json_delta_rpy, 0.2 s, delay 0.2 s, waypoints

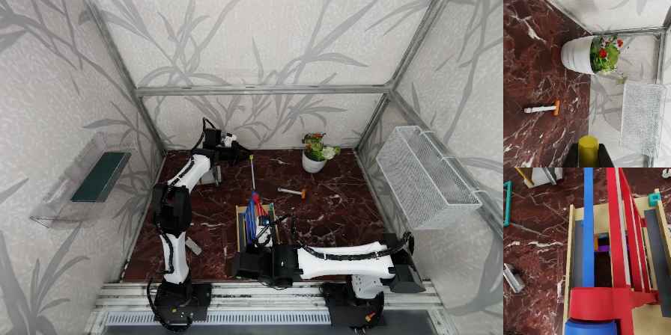R 131 44 188, 68 24 -69, 9 -96 -25, 7. L 500 63 231, 32 -87 -38, 5 -39 92, 13. Camera -119 46 888, 64 1 -77, 0 -100 -1

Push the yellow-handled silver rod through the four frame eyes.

{"right": {"rotation": {"roll": 0.2, "pitch": -0.1, "yaw": -0.4}, "grip": 0.00}, "left": {"position": {"x": -8.7, "y": 1.4, "z": 6.1}, "rotation": {"roll": -0.4, "pitch": -0.6, "yaw": 0.0}, "grip": 0.00}}
